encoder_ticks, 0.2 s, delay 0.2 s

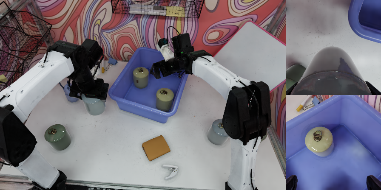R joints 24 119 105 -32 -12 -8, 506 -48 176, 56 45 -69, 59 -80 -5, 93. L joints -18 92 91 -79 -3 -14, 303 213 191, 16 0 -99, -5 -100 -1, 80. Camera -123 -3 736, 64 4 -77, 6 -100 0
2318,3400,3240,1688,1911,1962,93,1838,3099,3081,1145,2013,1885,80

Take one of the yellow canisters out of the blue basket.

2348,3586,3512,1641,1849,1887,94,1879,3057,2888,1291,2024,1924,66
